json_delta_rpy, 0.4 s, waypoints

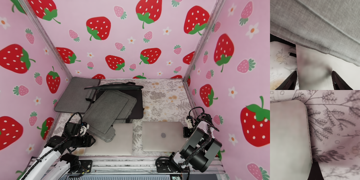R 186 -435 18, 17 12 -98, -11 -98 -14, 0. L 134 228 64, 26 -33 -91, -4 -94 33, 62. Camera -92 -88 879, 63 1 -78, 0 -100 -2

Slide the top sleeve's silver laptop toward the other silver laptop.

{"right": {"position": {"x": 0.2, "y": 18.0, "z": 0.2}, "rotation": {"roll": 0.4, "pitch": 0.1, "yaw": 0.2}}, "left": {"position": {"x": 0.0, "y": 0.1, "z": -0.1}, "grip": 0.67}}
